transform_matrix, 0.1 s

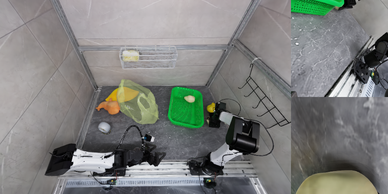R 320 -458 29, 30 -27 -91, -92 17 -35, 63. L 77 -1 144, 35 -87 -33, -63 -48 61, 93. Camera -123 76 883, 64 0 -77, -1 -100 0
right matrix: -0.256 -0.919 0.299 0.320 -0.946 0.174 -0.274 -0.458 0.200 -0.353 -0.914 0.029; gripper: 0.063
left matrix: 0.691 -0.632 0.352 0.077 0.002 -0.485 -0.875 -0.001 0.723 0.605 -0.333 0.144; gripper: 0.093

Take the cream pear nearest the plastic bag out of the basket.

right matrix: -0.256 -0.919 0.300 0.320 -0.946 0.174 -0.275 -0.458 0.201 -0.354 -0.913 0.029; gripper: 0.062
left matrix: 0.691 -0.631 0.353 0.077 0.003 -0.485 -0.874 -0.001 0.723 0.605 -0.333 0.144
